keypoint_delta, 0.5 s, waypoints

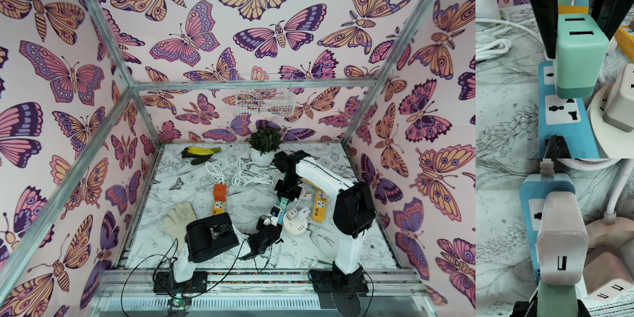R 193 792 410, -7 98 -19, 90 -2 -43, 27. L 156 856 368, 48 36 80, 86 0 -51, 0. Camera 898, -1 77 64, 100 1 0

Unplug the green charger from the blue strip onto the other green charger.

R503488494521500491473502514 L496509498497512496497510497
